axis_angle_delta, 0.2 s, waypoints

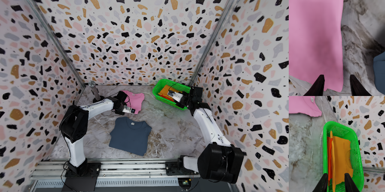R 404 -299 236, 76 28 -58, 64 -46 62, 25. L 413 104 50, 37 -7 -93, -90 22 -37, 43. Camera -56 -59 798, 64 -2 -77, -1 -100 1

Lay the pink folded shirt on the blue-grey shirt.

right position: -0.1 0.0 -0.2; rotation: 0.26 0.94 0.22 0.6; gripper: 2.6
left position: -0.1 0.0 -0.3; rotation: -0.68 0.68 0.28 0.5; gripper: 4.4
